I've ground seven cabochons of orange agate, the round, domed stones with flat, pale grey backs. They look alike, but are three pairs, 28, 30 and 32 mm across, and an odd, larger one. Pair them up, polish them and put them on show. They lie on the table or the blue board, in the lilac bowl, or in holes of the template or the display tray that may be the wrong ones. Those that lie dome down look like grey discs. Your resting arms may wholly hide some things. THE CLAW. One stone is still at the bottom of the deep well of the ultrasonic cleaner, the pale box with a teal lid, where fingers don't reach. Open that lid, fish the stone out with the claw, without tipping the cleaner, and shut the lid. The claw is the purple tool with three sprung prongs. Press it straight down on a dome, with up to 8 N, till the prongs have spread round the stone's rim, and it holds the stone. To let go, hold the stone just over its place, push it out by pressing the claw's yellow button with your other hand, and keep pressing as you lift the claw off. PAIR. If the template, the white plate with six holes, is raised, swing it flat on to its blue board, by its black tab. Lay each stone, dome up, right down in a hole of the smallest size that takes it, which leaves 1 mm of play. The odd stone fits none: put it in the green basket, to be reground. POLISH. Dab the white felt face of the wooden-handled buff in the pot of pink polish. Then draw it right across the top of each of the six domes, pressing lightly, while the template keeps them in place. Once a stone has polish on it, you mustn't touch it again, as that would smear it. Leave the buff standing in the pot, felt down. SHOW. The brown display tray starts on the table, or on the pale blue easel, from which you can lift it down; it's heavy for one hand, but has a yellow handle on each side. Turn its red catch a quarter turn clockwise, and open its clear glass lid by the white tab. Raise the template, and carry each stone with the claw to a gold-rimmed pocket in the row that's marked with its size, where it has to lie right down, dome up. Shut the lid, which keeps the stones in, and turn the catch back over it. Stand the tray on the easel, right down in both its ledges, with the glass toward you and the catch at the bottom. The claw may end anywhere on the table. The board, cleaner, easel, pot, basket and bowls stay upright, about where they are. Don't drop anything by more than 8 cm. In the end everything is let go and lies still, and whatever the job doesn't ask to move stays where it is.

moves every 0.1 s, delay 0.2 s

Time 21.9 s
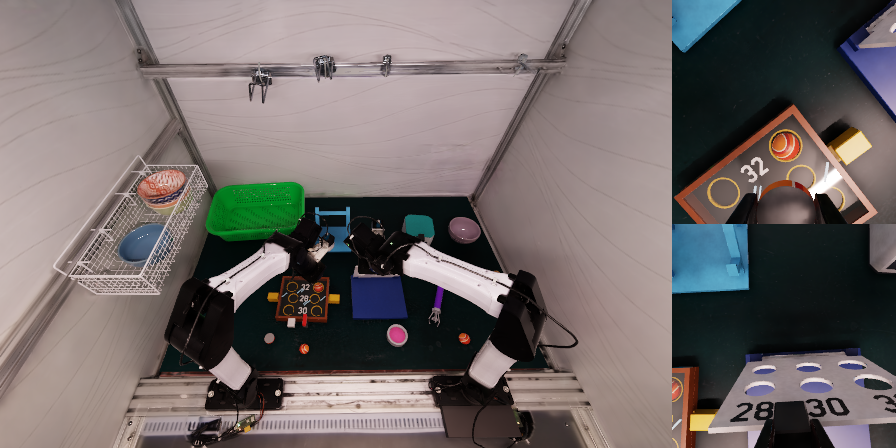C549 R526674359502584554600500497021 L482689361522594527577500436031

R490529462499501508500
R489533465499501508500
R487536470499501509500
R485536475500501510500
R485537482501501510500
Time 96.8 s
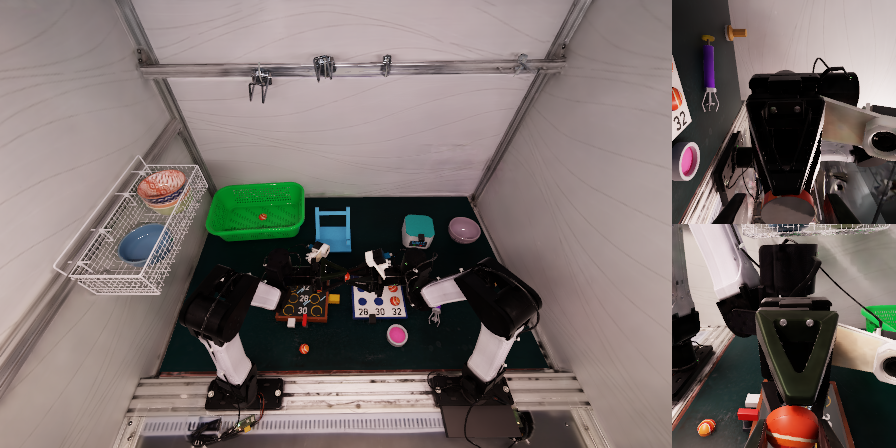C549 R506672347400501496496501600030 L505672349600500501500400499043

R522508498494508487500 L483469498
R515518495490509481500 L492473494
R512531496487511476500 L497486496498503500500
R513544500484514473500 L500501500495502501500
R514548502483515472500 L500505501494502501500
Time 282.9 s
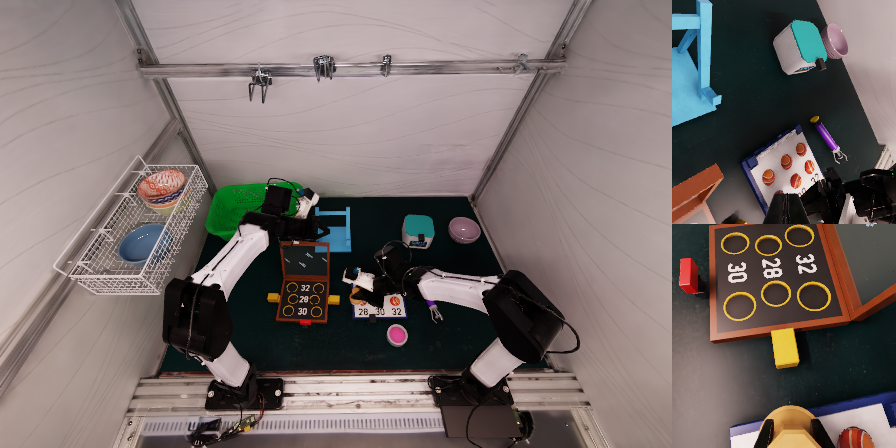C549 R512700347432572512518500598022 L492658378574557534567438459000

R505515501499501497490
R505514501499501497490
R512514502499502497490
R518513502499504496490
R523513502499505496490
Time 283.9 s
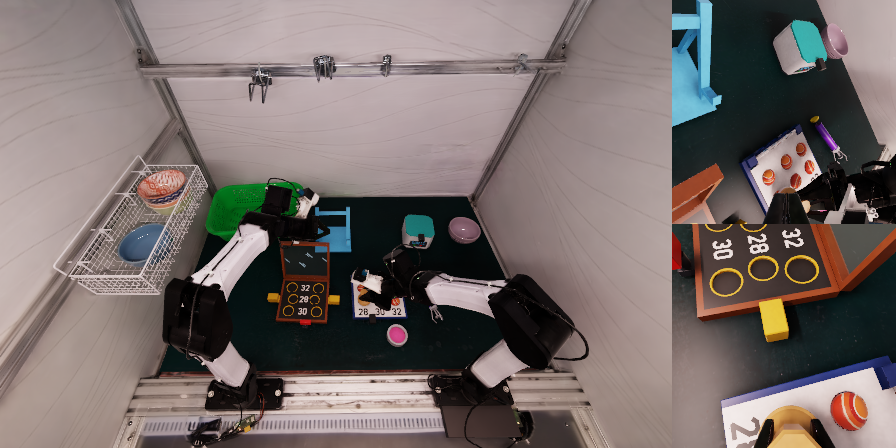C549 R519701347433572517524499597022 L492658378574557534567438459000

R531513497498506495490
R530511497498506496490
R531510498499506496490
R530510498498506496490
R530511497498506496490
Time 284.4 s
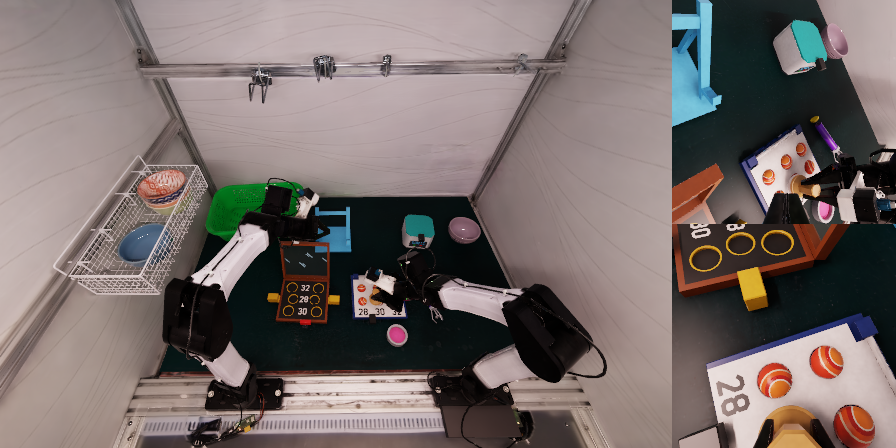C549 R529702348435572524533498594022 L492658378574557534567438459000

R530512496497506496490
R530512495497506496490
R530513494497506495490
R528511494497506496490
R524509496498505496490
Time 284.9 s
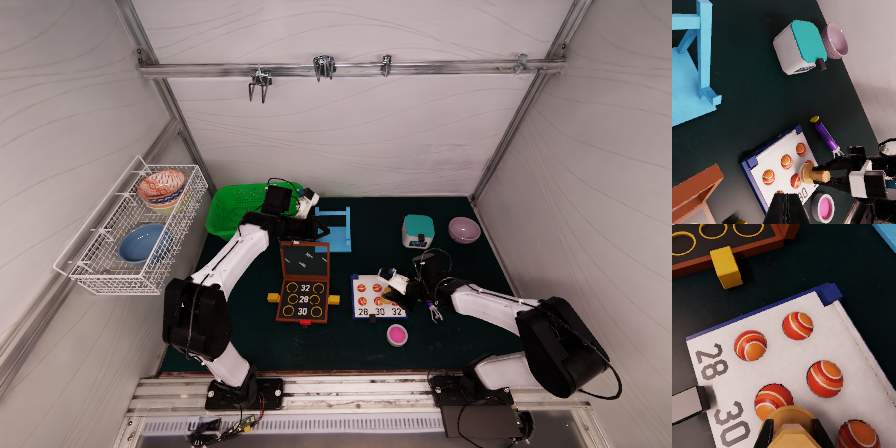C549 R539702349438572530541498591022 L492658378574557534567438459000

R521509496498504497490
R515510495497502497490
R514510494497502497490
R513510494497502497490
R515510493497503497490
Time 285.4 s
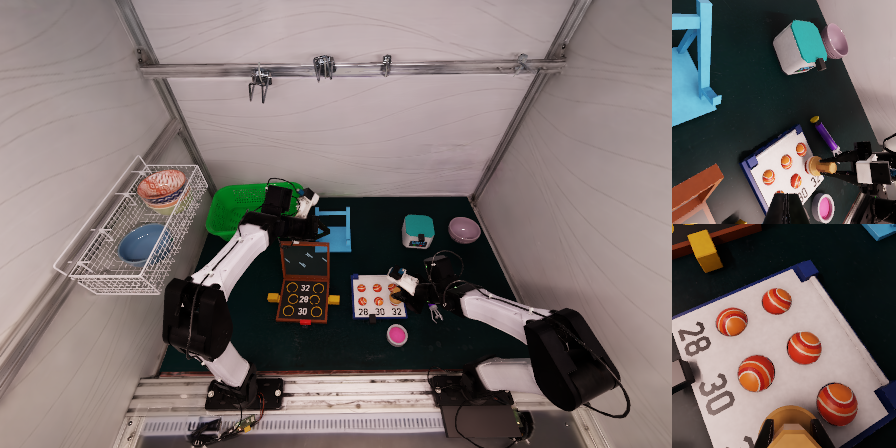C549 R545701349439572535546496589022 L492658378574557534567438459000

R515510494497503497490
R515510494496503497490
R512511494496502497490
R510511493496501497490
R508511493496500497490
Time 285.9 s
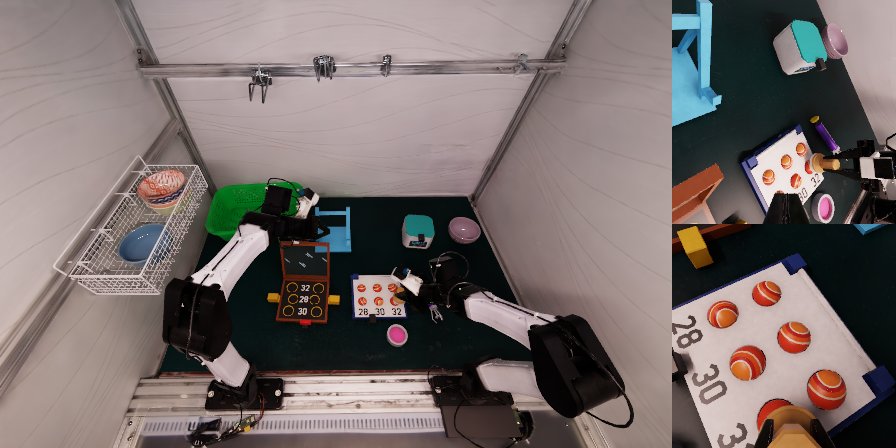C549 R548701350440571537549496587022 L492658378574557534567438459000

R507511493496500497490
R507511493496500498490
R506511493496500498490
R506511493496500497490
R505511493496500497490
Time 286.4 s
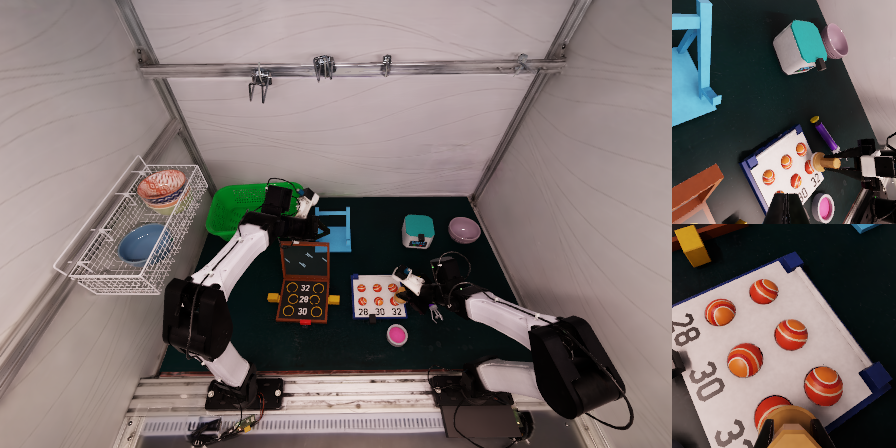C549 R548701350440571537549496587022 L492658378574557534567438459000

R505510494496501497490
R505510494496501497490
R504509494496501498490
R504509494496501498490
R504509494496501498490
R504509494496501498490
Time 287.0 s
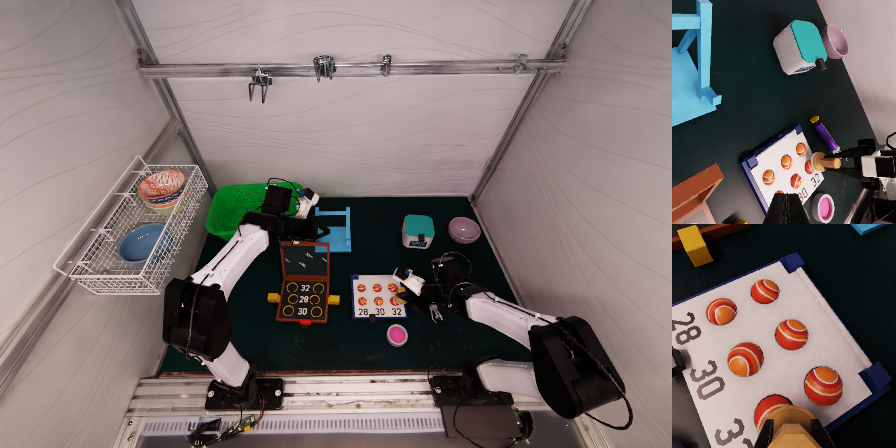C549 R548701350440571537548495587022 L492658378574557534567438459000

R504509494496501498490
R504509494496501497490
R504509494496501497490
R504509494496501497490
R504509494496501497490
R504509494496501497490
R498496499500499500490
R492482504504498503490
R492474504504498502490
R493467505504498502490
R494459507504499502490
R492451510506498504490
R490446513508498505490
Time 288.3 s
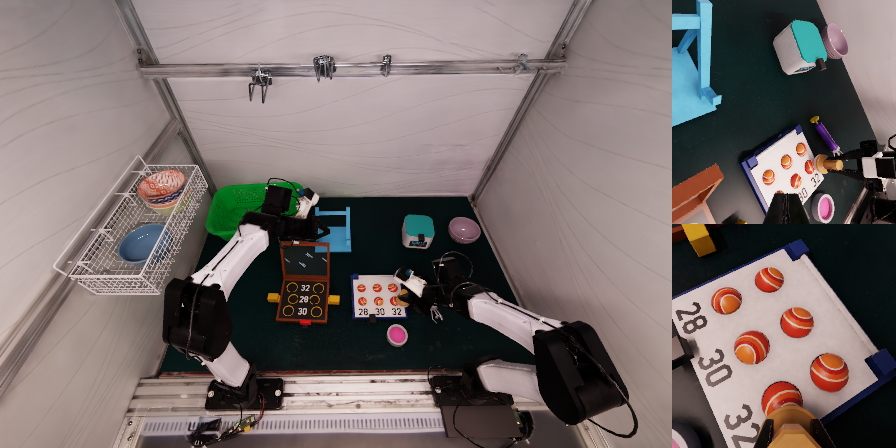C549 R550701347443575534549498587022 L492658378574557534567438459000

R490447512508498505490
R490456512509498505490
R490463513509498506490
R488467516511498507490
R487466519512498507490
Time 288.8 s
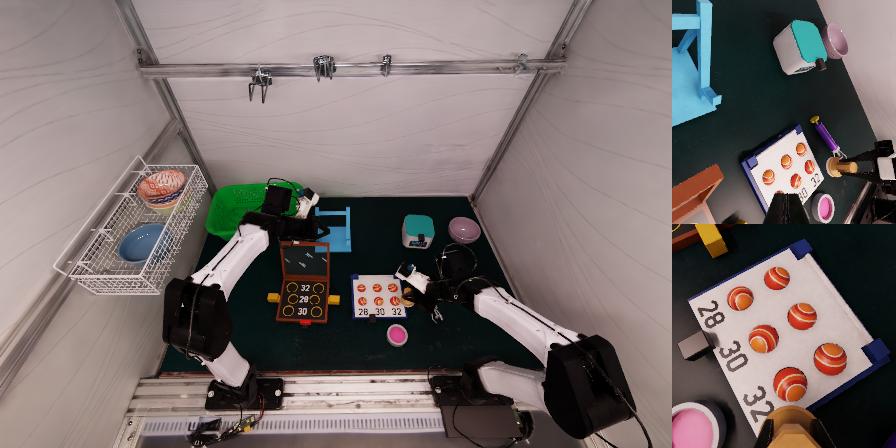C549 R551695345445578529550502587022 L492658378574557534567438459000

R486464521514498508490
R486464522514498508490
R486467520514498508490
R488475515511498507490
R491486509506498505490
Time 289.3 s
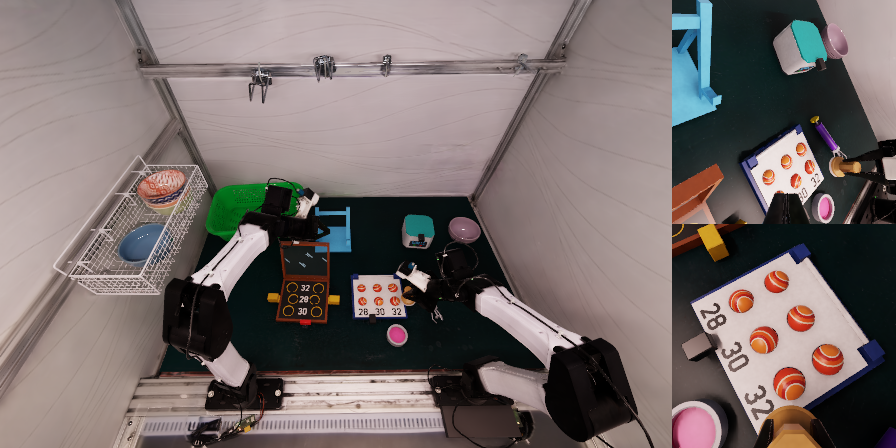C549 R551691346445577532550500587022 L492658378574557534567438459000

R494493504503499503490
R496496502
R498499501
hold
hold
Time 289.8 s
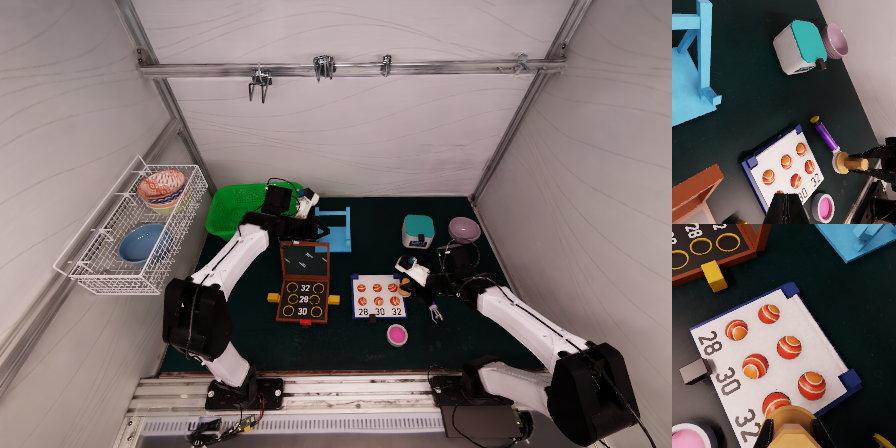C549 R548686349440571537548495588022 L492658378574557534567438459000

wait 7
R499507486499499501490
R497513472499497503490
R495518459499496504490
R494522453498496505490
R493520457498497505490
R495517466498498504490
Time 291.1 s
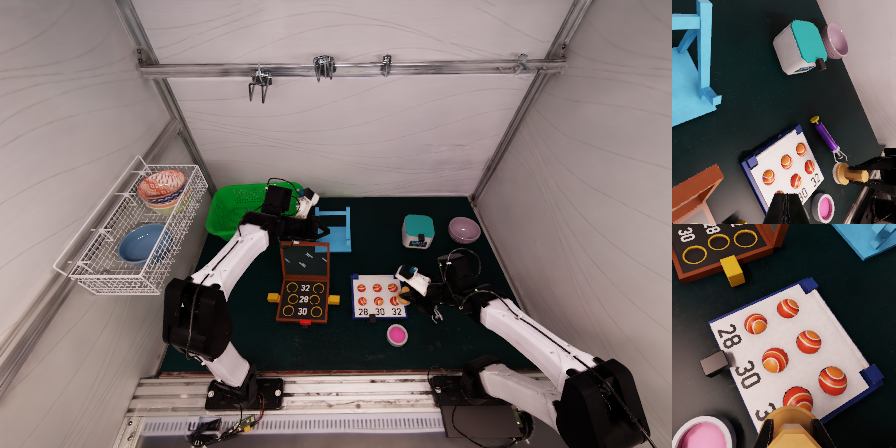C549 R547689341438570535546496589022 L492658378574557534567438459000

R496516472498499503490
R498515477498499503490
R499516480
R501514485
R500514488
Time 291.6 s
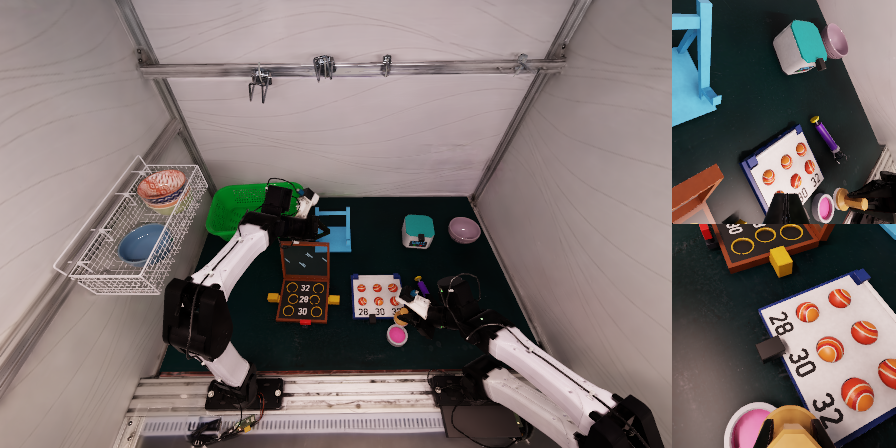C549 R545693328432566531541499591022 L492658378574557534567438459000

R501515492499502499490
R502516493
R502516495499502499490
R502513497
R502513498
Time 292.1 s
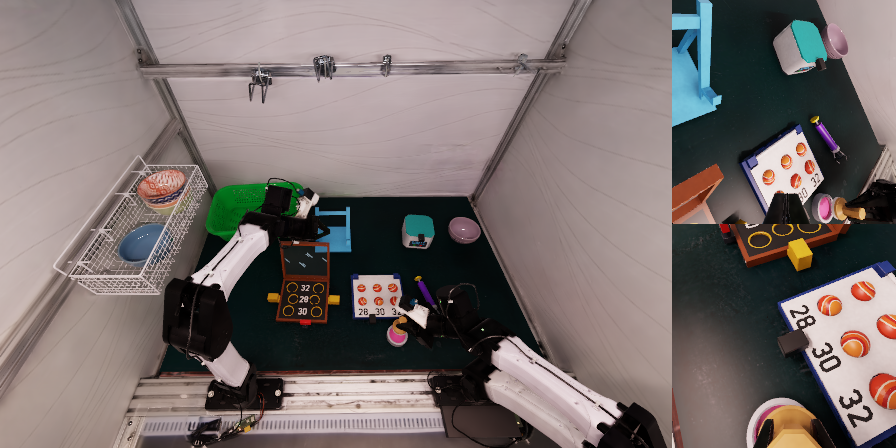C549 R543696323430566529540502592022 L492658378574557534567438459000

R501513497
R502512498
R503510500
R504508502501503498490
R504508501501502498490
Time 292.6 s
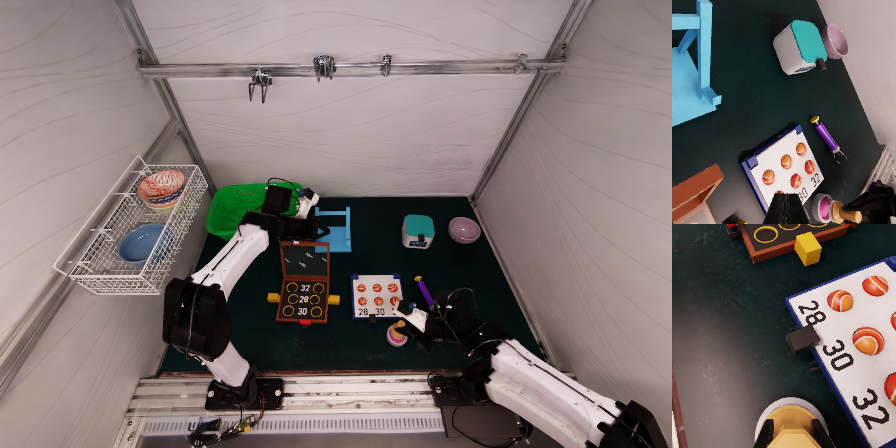C549 R542698322430565528539503592022 L492658378574557534567438459000

R504508501
R504508500
R503507500
R502505500
hold
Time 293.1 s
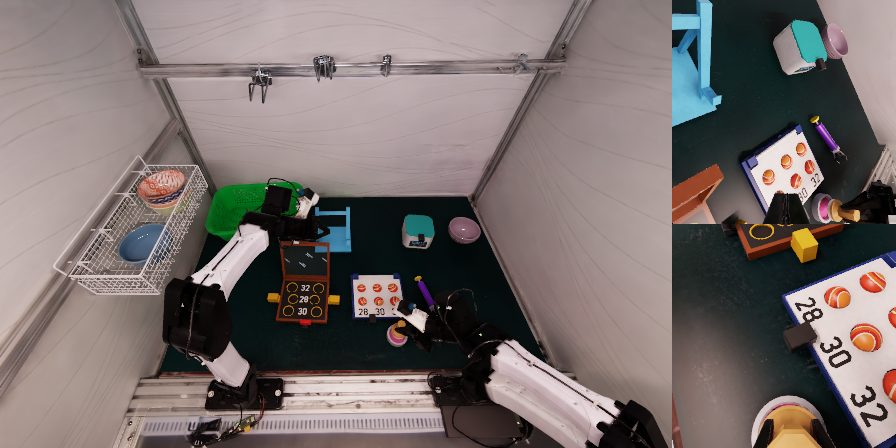C549 R543700322431566530541502591022 L492658378574557534567438459000

hold
hold
hold
hold
hold
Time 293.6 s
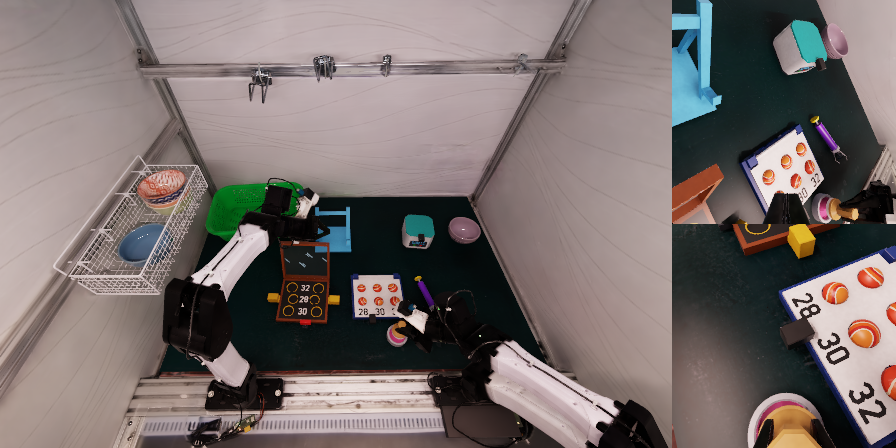C549 R543700322432566530541501591022 L492658378574557534567438459000

R499505499
R498509499
R497511500
R497506501
R498505503
R499504503
R500507502
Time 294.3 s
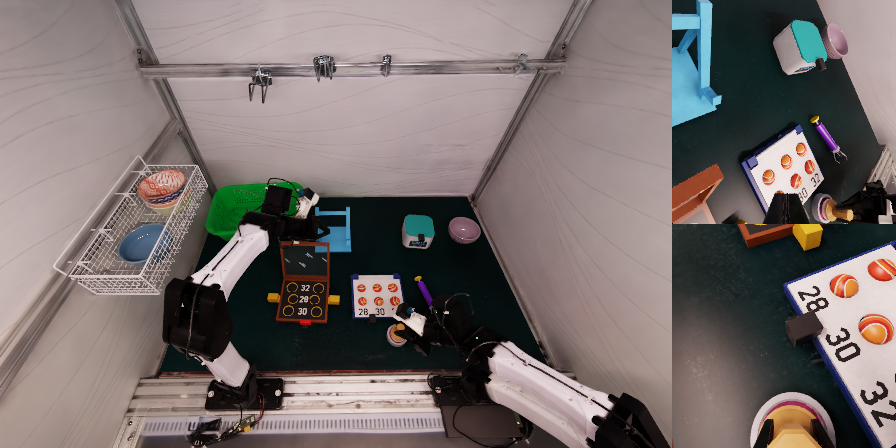C549 R543703321431566530541501591022 L492658378574557534567438459000

R500507502
R500505502
R499504503
R499502503
R500502502
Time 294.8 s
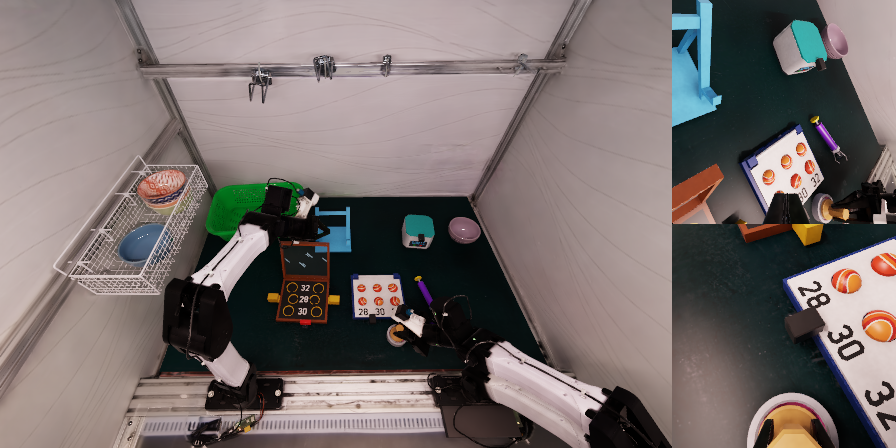C549 R543706321431566530541501591022 L492658378574557534567438459000

hold
hold
hold
R500500501500501501523
R501500501500501501523
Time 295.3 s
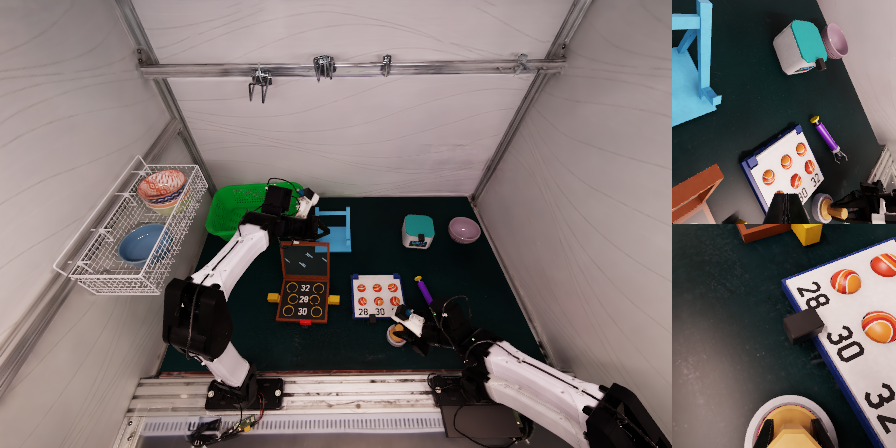C549 R542706322431566530541501591022 L492658378574557534567438459000

R501501501500501500519
hold
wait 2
R501490500
R500478499
R500465500498502499500
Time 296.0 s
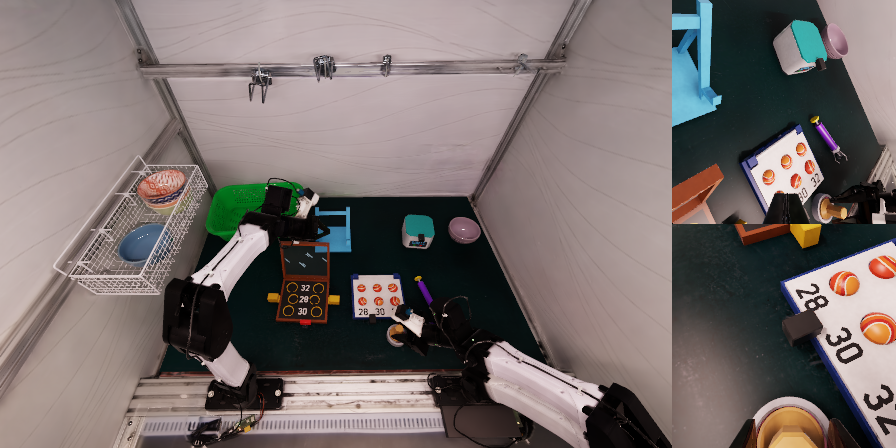C549 R542706322431566531541501591043 L492658378574557534567438459000

R498452502497504499500
R497468500492510497500
R497489498488516494500
R498507498484521493500
R498509505485526492500
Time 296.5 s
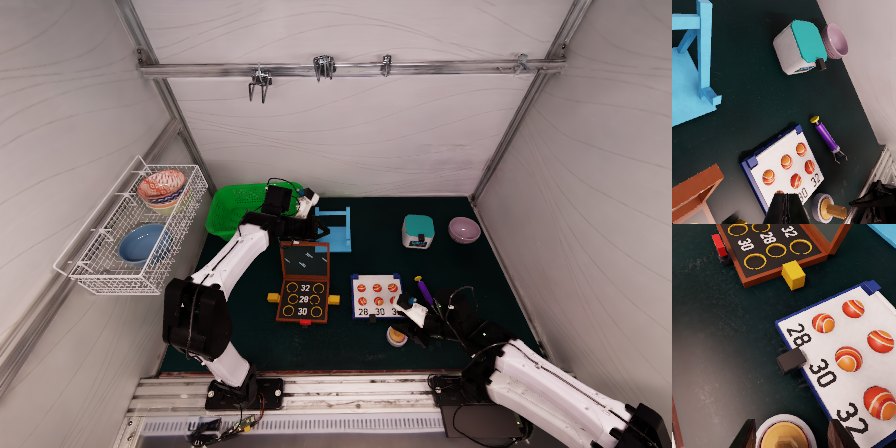C549 R540691323431564534546502589043 L492658378574557534567438459000

R496502512488528494500
R493497515490529496500
R492497516490529496500
R491498515490529496500
R490498514491528496500
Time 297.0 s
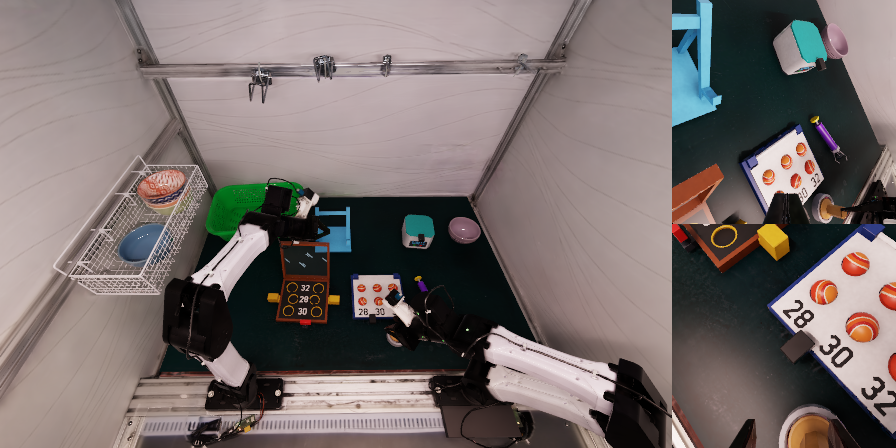C549 R537697323447577535566512574043 L492658378574557534567438459000

R490499513491528496500
R491500512491528496500
R492501511490528495500
R493501510490527495495
R494501508490526495495
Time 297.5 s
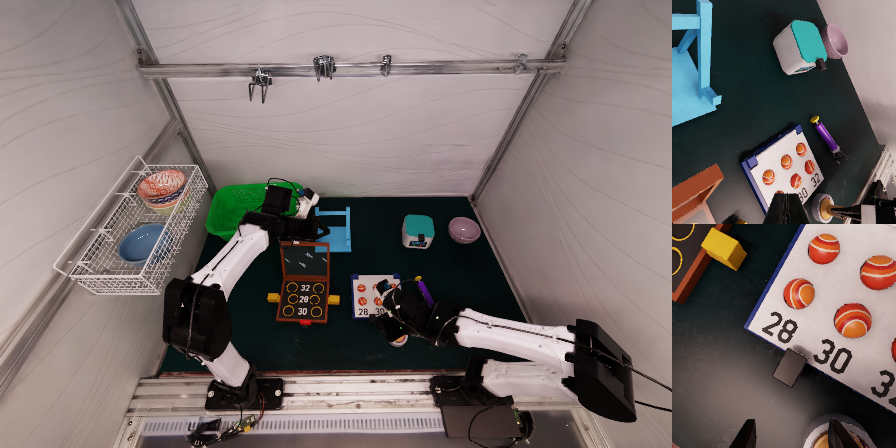C549 R531699327466586538588516544043 L492658378574557534567438459000

R496501506490526494500
R498502504489525493500
R500504502492520493500
R503506499494514494500
R506508497496510494500
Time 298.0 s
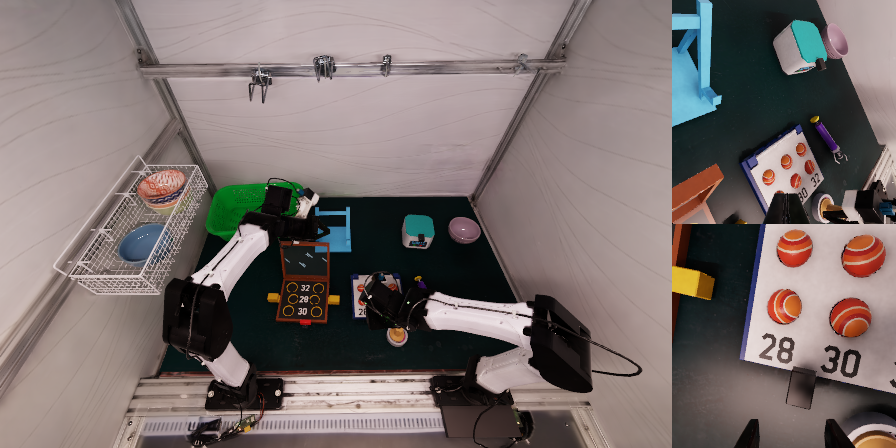C549 R526700330479592534597516517039 L492658378574557534567438459000

R504507497497507495500
R501505499499505496500
R500504499500503497500
R500501500501501497500
R500499501501500497500
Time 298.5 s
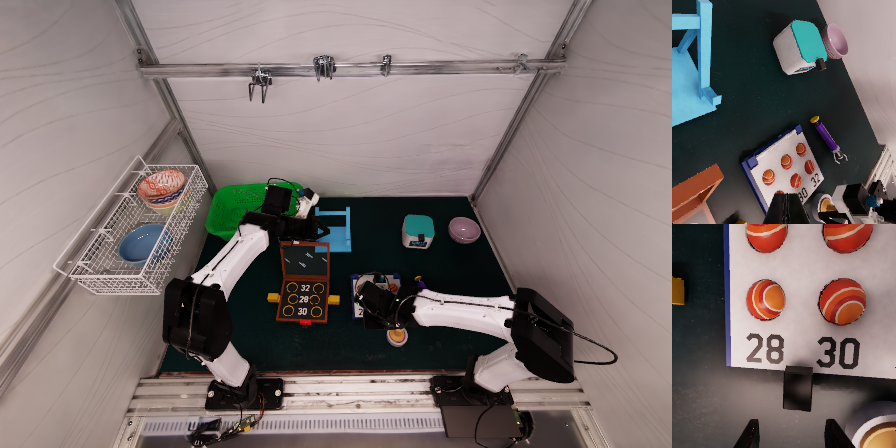C549 R526703329485594530599514505039 L492658378574557534567438459000

R501499502502500497500
R501499502502500497500
R501498502502500497500
R501498501502500497500
R501498501501500497500
R501498501
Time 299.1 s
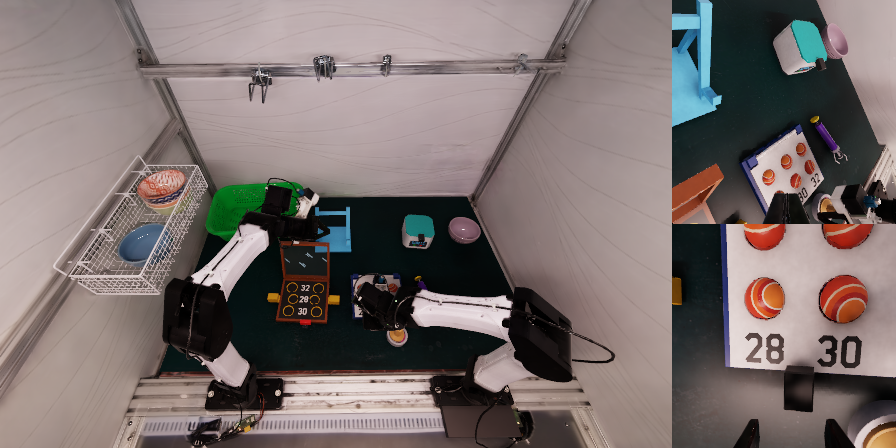C549 R526704329486594531599513504039 L492658378574557534567438459000

R502500501
R503501499
R502501499
hold
hold
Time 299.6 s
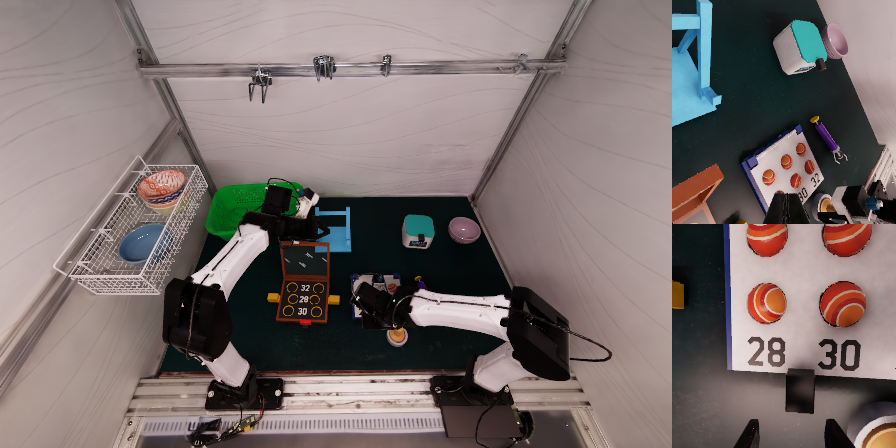C549 R526703330488594532599512504039 L492658378574557534567438459000

hold
hold
R500507501498501497500
R500513501496502494500
R501517502495502492500
R502512501496502493500
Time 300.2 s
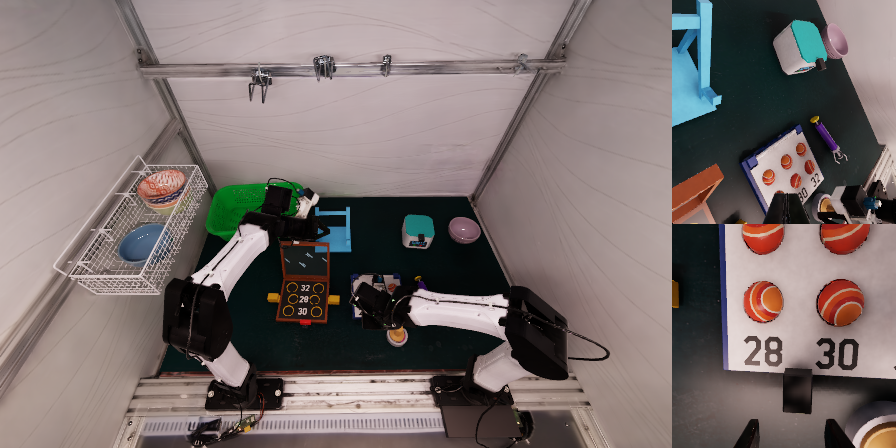C549 R526704330490595531599510504039 L492658378574557534567438459000

R503509502498502496500
R503507502499502498500
R503508503
R503509504
R502507504
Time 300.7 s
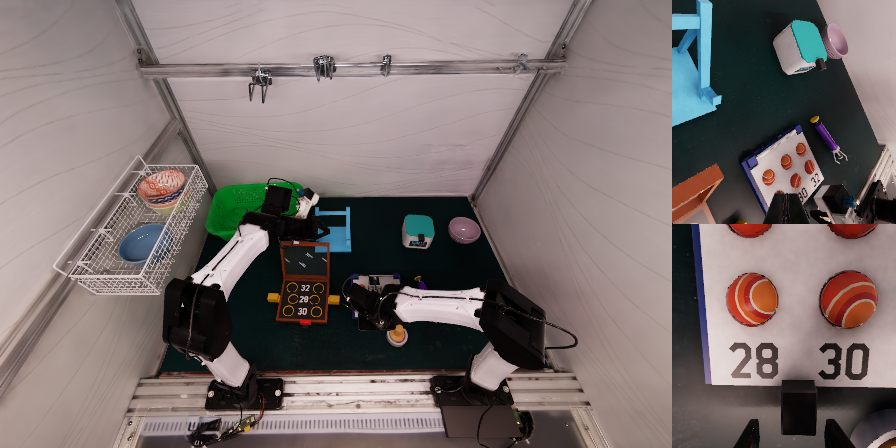C549 R526709330497596527600503502039 L492658378574557534567438459000

R502507504
R503509503
R504508503
R505507502
R506506501
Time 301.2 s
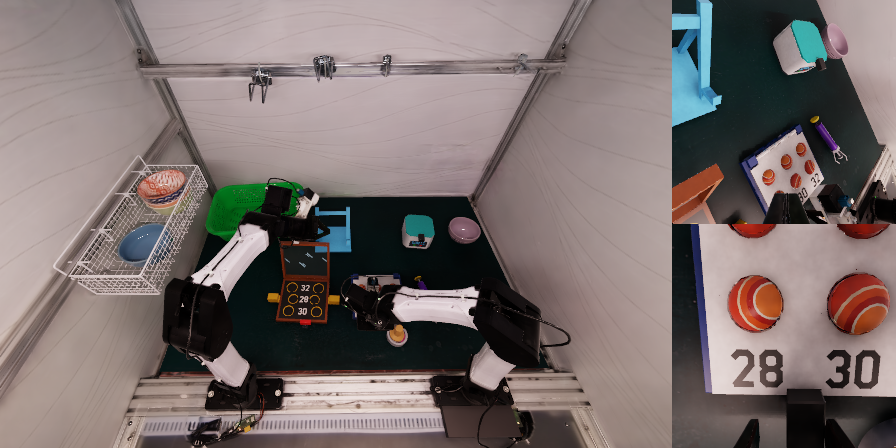C549 R525711331496596527600503502039 L492658378574557534567438459000

R506506500
R506506500
R506505500
R503503500
hold
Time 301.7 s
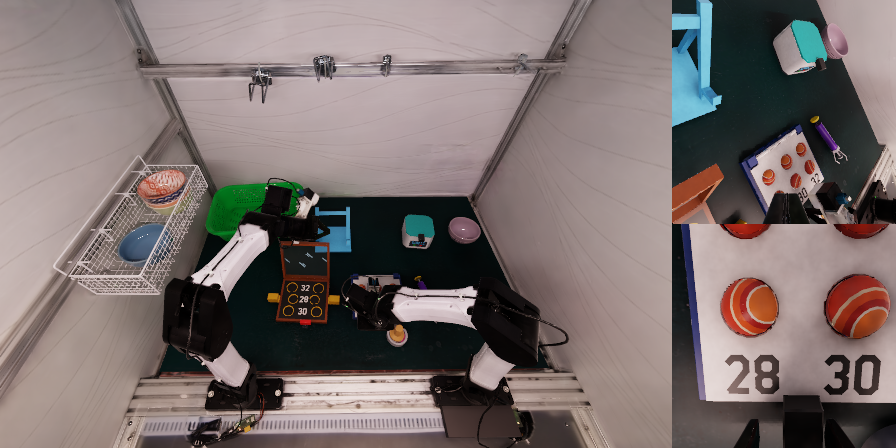C549 R526712331497596527600503501039 L492658378574557534567438459000

hold
hold
R500500500499500499495
R501500500499500499495
R500499500499500499495
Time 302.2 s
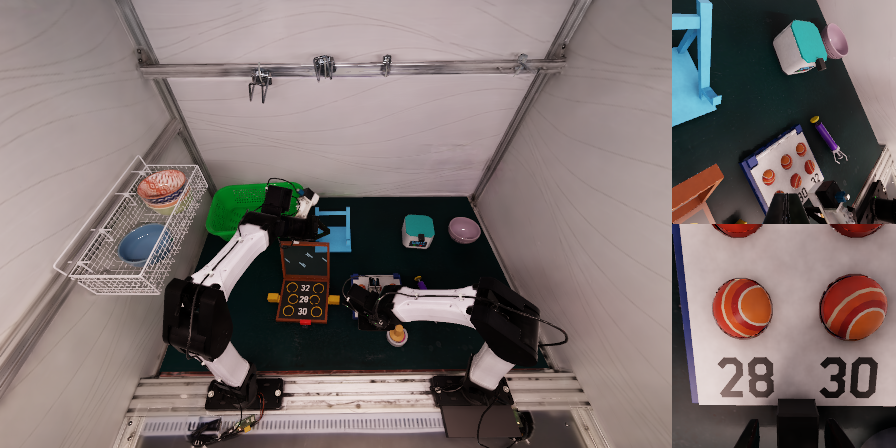C549 R526712331497596527600503501038 L492658378574557534567438459000

R500498500500500500495
R499498500500500500495
R499498500500500500495
R499498500500500500495
R498497500500500501495
